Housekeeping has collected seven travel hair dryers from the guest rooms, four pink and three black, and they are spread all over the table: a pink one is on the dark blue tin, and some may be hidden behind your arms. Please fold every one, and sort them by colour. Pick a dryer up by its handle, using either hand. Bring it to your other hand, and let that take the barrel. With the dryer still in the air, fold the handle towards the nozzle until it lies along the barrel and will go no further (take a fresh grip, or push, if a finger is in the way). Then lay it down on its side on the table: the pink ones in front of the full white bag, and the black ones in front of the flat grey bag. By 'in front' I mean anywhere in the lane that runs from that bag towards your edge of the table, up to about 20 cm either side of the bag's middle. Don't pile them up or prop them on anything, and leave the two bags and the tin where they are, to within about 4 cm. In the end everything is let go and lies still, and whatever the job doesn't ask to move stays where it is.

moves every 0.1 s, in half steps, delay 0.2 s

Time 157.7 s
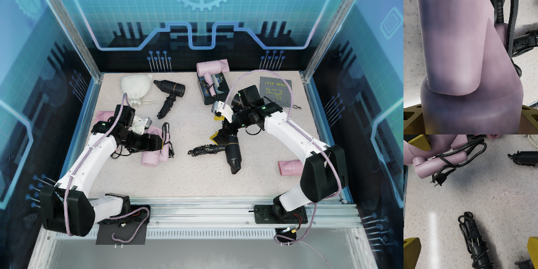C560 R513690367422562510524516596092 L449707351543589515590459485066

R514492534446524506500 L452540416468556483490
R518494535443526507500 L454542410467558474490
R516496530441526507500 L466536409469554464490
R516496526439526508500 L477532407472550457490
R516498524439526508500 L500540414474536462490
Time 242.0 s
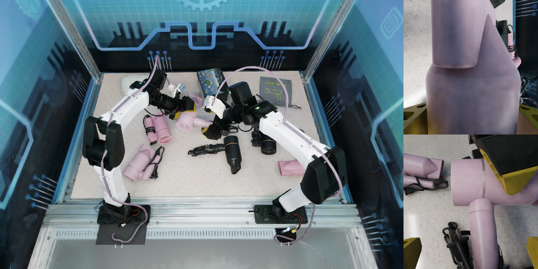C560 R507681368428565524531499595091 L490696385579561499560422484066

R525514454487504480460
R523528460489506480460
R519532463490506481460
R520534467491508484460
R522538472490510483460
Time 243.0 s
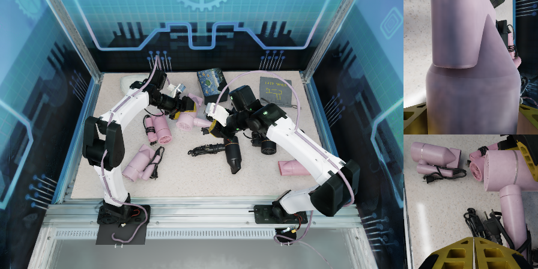C560 R509679356433572520529500596000 L490696385579561499560422483066

R520532489490510487500
R520530493492508488500
R517530494492508488500
R517530494492508488500
R517530494492508488500
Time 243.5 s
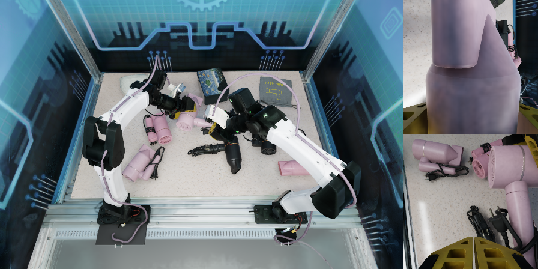C560 R509680354434573520530501595000 L490696385579561499560422483066

R515524495493506491500
R510516497496504494500
R505508498
R503504499
hold
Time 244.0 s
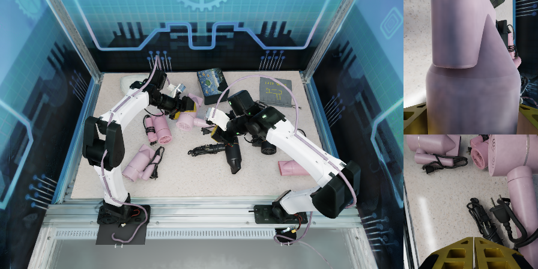C560 R511683353438576519533503594000 L490696385579561499560422483066

hold
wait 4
R497528497
R494558493
R490578494
R484550509507500505500
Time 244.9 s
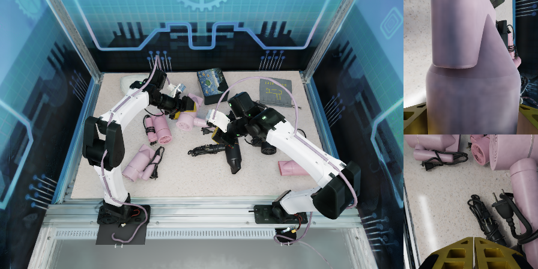C560 R512689351440578517533505594000 L490696385579561499560422483066

R477530542511502509500
R469524572515502510500
R473524567511502509500
R501526574507502505500
R524512579507500505500
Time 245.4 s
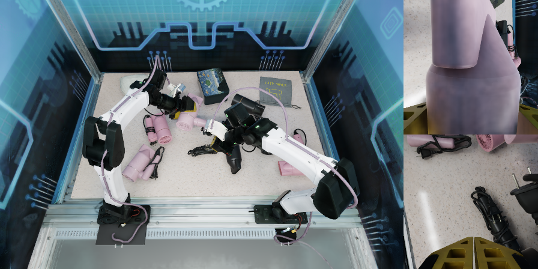C560 R510699353440578517533505594000 L490696385579561499560422483066

R526502575508496507500
R515494580508492507500
R506484587507488509500
R504482586508492507500
R495482593510492508500 L500504494
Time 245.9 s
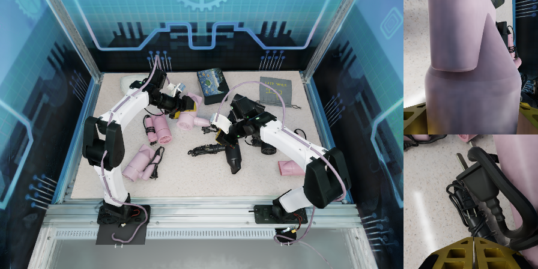C560 R517703364441579518536506593000 L489695386579561501560422482066

R484480599510492508500 L503506488
R479478601510494508500 L503504488
R464476600513494510500 L506504485
R453476585511494511500 L508502486
R450478577511492511500 L508502486
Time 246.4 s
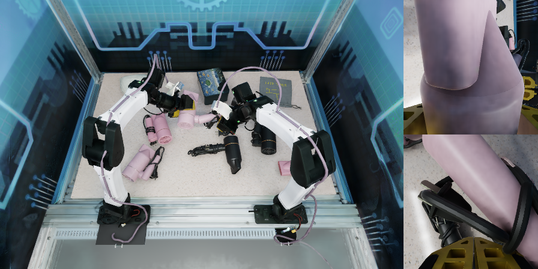C560 R518703378443580517536506593000 L489696388579562502561423482066

R451478569511492511500 L507500488
R449478553511492511500 L508500490
R444476549512492513500 L510498491
R439474544514492514500 L510498491
R436476541513492516500 L510498491
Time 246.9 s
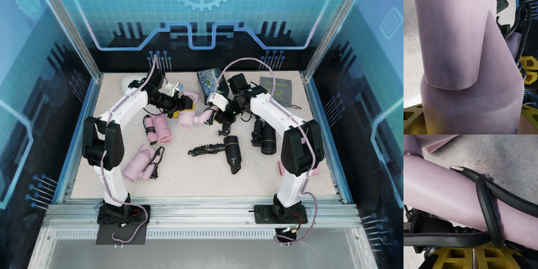C560 R515703386445582517537506593000 L488696387578563501562423484066

R434476536513492516500 L509496493
R432476531510492517500 L510494497
R430478530510490517500 L507490503
R431484526508490518500 L503490510505500498490
R439490518504488517500 L498494516508496501490
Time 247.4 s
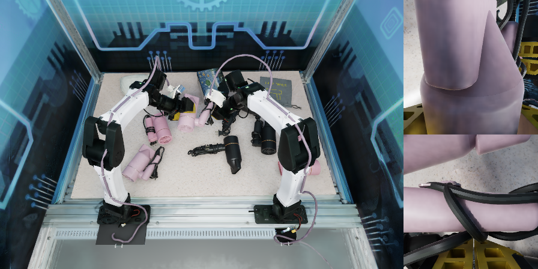C560 R512701390446581520538502593000 L490697384579561497560421485066

R445494513502490516500 L495494517508496501490
R451496510502490516500 L494494519508496501490
R451496508502490516500 L495496517508496501490
R453496509503488514500 L495496517508496501490
R457496504501490513500 L496496516508496501490
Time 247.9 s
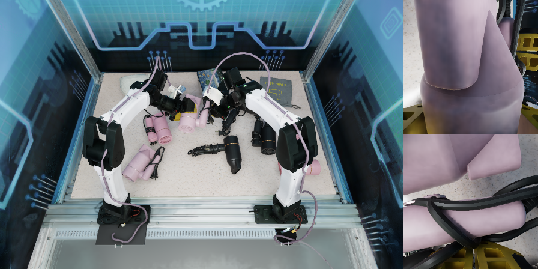C560 R510700392444580522538501593000 L490697384579561497560421485066

R469498496497490512500 L495496513506496500490
R473496491498492510500 L498494510
R477494488496492509500 L501492507
R479492487497492507500 L502490505
R480492485497492507500 L505492504
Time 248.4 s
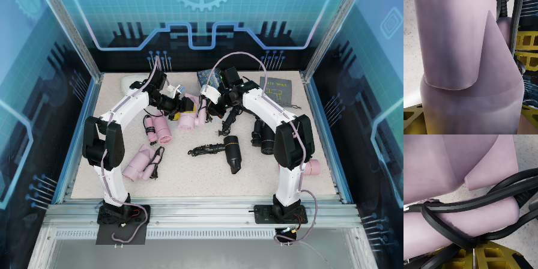C560 R508701394442578523537500593000 L489697385578562499561422486066

R480494485497492507500 L505492504
R481494484497492507500 L505492504
R481494484497492507500 L503492503
R481494484497492507500 L503492503
R480494485497492507500 L505492504
R481494484497492507500 L505492504
R503486475497492507500 L505492504
R524478467497492507500 L505492504
R545472458497492507500 L505492504
R566466449495492507500 L503492503
R560472453495494502500 L499494504
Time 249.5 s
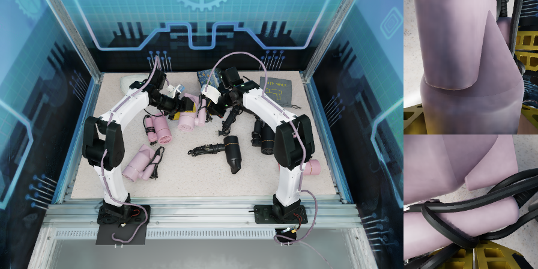C560 R508700394440577523536500593000 L490697385579561499561422485066

R564442442494496498540 L488502508
R573414430491498494540 L483512506497494507490
R564424427488496493529 L484518509496494509490
R542442422488492493507 L475528520498488514490
R535470441488496493500 L477528514497490514490
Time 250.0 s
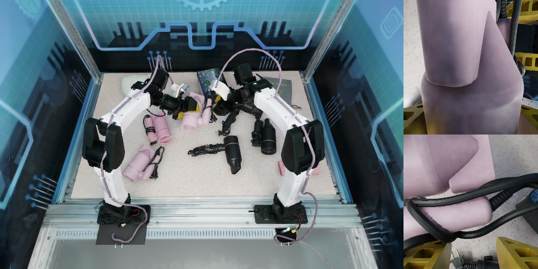C560 R515690392437574524535499594041 L493692383583556497554419479066

R540492464491502490500 L487524499492496510490
R543494479496504490500 L499518487490502504490
R541492484497506490500 L502516484490504503490
R538490487499506491500 L504514484490504503490
R533492492499506491500 L503512488491504501490
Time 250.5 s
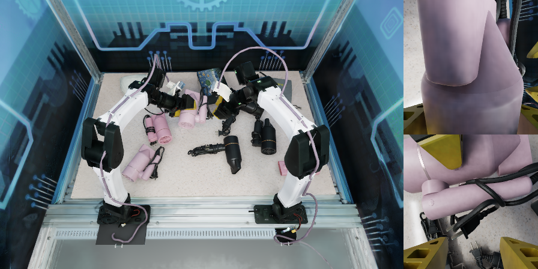C560 R515687385435574517530504595044 L490694387580560503560422481066

R525500497499506493500 L501510492493502501490
R514508502499504493500 L501508496
R507510505 L503502497
R504506506 L504498501
R502504505 L504496501
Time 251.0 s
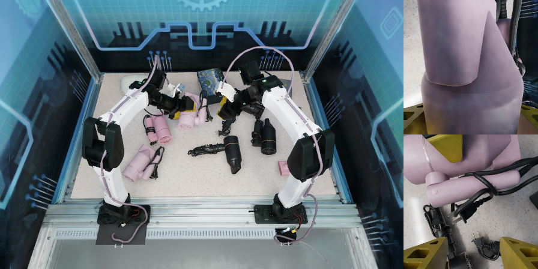C560 R519685383438576518532504595044 L489696385579562500561422485066

R500504504 L504496501
R499502504 L504496501
L504494501
L502496501
L502496501
hold
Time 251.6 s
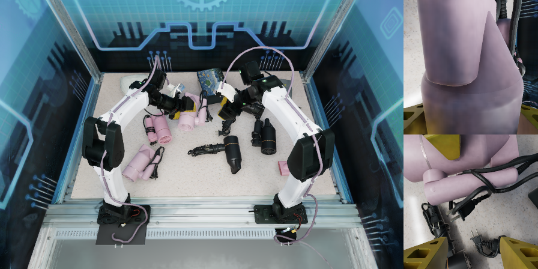C560 R519685383439577519533503595044 L489696386579562500561422484066

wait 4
R525512508495510496540 L471498503499490502490
R553522513490518492540 L441498507499480504490
R570530513487524488524 L422498505495472507490
R579538502483528484506 L402496508494462509490
R579544486477530482500 L396488512496458509490
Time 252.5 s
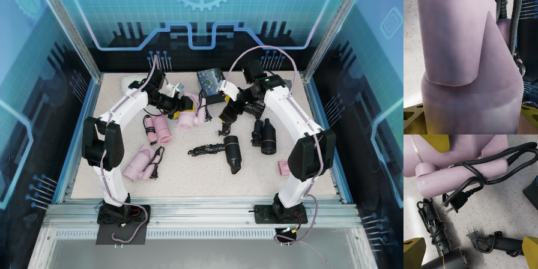C560 R525686387441578523539503592086 L485697386578562502562422488066

R570546476474528483500 L409486511498460510490
R574542467473530483500 L410492514498458510490
R576538461473532483500 L408498515496456509490
R568532460476528484500 L413500512496460509490
R569528452477530482500 L408500519498456510490
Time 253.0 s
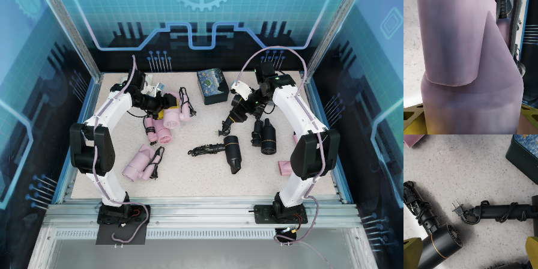C560 R539692388453585523555508583089 L469697389575565516565424506066

R570522448477532482500 L406498520498454510490
R563518450478530485500 L414498515498458510490
R572522449476532484500 L410500515498456510490
R575528446475534481500 L405502516500454511490
R568526450476530484500 L414504511500458511490
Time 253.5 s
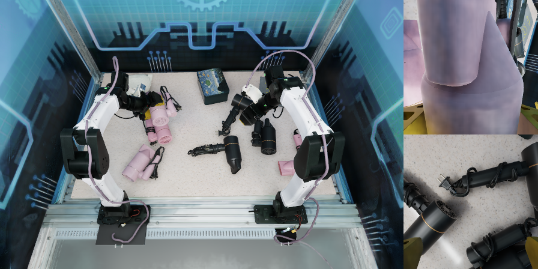C560 R552695384464591522569510571089 L454697393568568529563426524066

R572526449476530484500 L409506511500454511490
R578526450475532481500 L405506511500452511490
R570524448476528484500 L415506507500456511490
R573524447476530484500 L411508507501456513490
R577528447474530483500 L411512507501454513490
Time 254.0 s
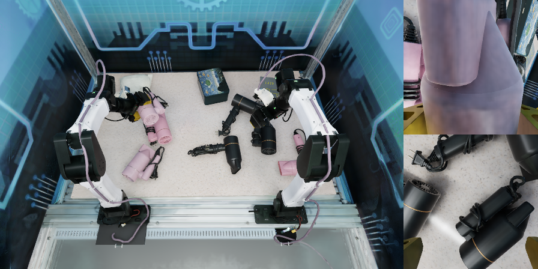C560 R566699380477596518583510556089 L440700395558571540558429541066

R574528446474528483500 L416512505501456513490
R578530445474530485500 L412516504500454515490
R577534443471530486500 L412518504502454516490
R577536443469528485500 L413518502502454516490
R578540441467528487500 L412520499504452517490
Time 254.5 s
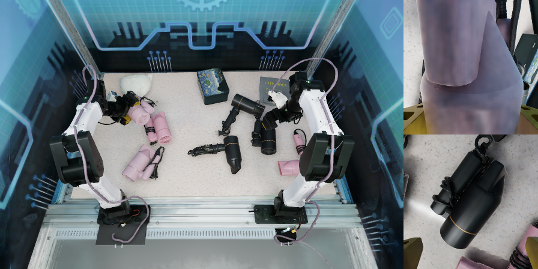C560 R581702377487598514592507539089 L428705395547575548550433555066

R577546438464528488500 L412520499503452519490
R577546436463528490500 L412518499503452519490
R577544432463528490500 L412516499506450517490
R572542428463528491500 L412518499508450518490
R571540425463526491500 L412518495506448517490
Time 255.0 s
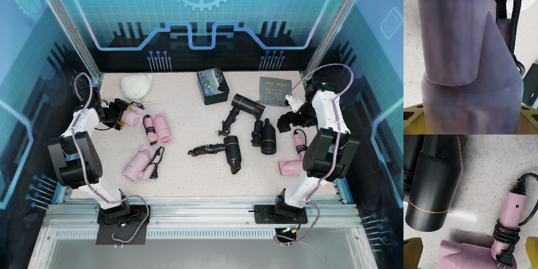C560 R598706371495600504598504521089 L417712394533578553539438568066

R567540419463526491500 L417514497508450518490
R562540415462526493500 L419510498510452519490
R560540410461526495500 L422508497510454517490
R533536423467518497500 L434498497510462517490
R510528437471510501500 L445514502511470515490
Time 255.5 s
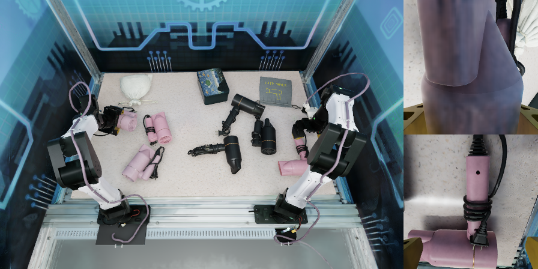C560 R614711363500600493600500502089 L409720391520581555526441576066

R491520453476504501500 L455534504513476516490
R485516462480500503500 L460544503511480515490
R483516461479500504500 L460550503507480516490
R483516461479500504500 L461542506507482516490
R486514466481500503500 L461534506507482516490
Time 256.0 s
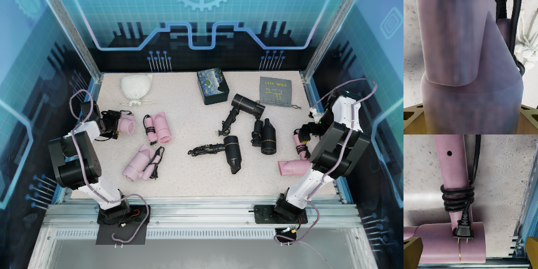C560 R618713359501599489600499498089 L407726391516580558523440577066

R487510478488500504500 L462522504507482514524
R492504488493500501500 L462512502506482513524
R495500496 L465512497504482512521
L468518489498484510500
L468520487496484509500
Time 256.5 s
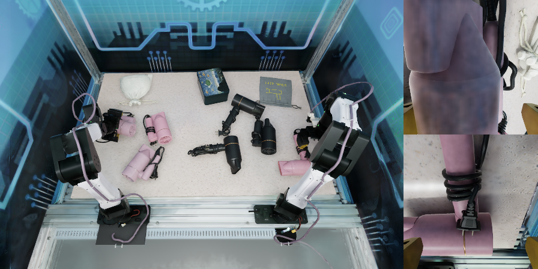C560 R616715355499598481600500497089 L406728393514577562523437574089

L470522484496484509500
L472522484494484509500
L473492470494486509500
L477464454494490509500
L485446440493494506500
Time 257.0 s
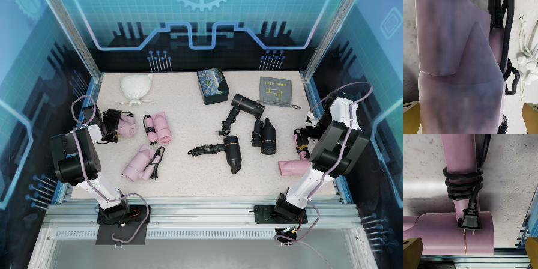C560 R616715355499598480600500498089 L404729393510577563521436574089

L495458448492496503500
L502472451488500502500
L507488451483502500500
L505484450483502500500
L505474457487502501500
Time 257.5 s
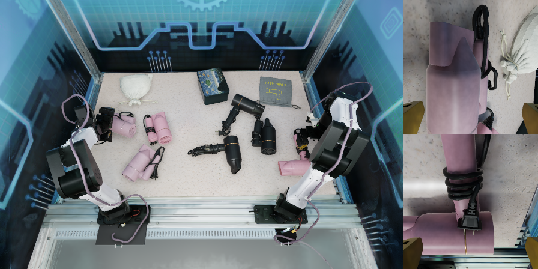C560 R616715355499598480600500498089 L401719388506575566519434573089

L503472465490504503500
L503472471490504503500
L501472477492504503500
L502470479495504502500
L502470479495504502500
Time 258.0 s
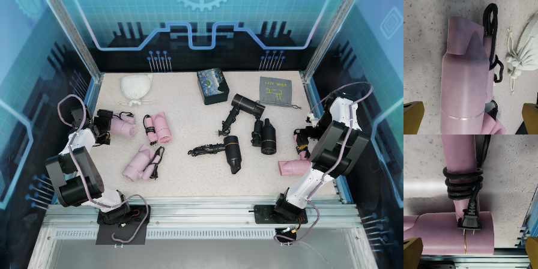C560 R616715355499598480600500498089 L401716384506577563518437575089

L504470480495504502500
L504472484495504502500
L505478487495504502500
L505482487495504502500
L505484487495504502500
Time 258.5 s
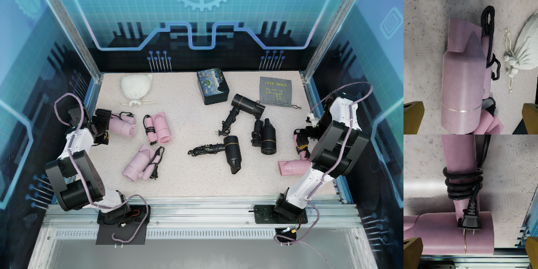C560 R616715355499598480600500498089 L401713382506577563518437576089

L504484489497504503500
L504484491497504503500
L503486493
L503494493
L503502493
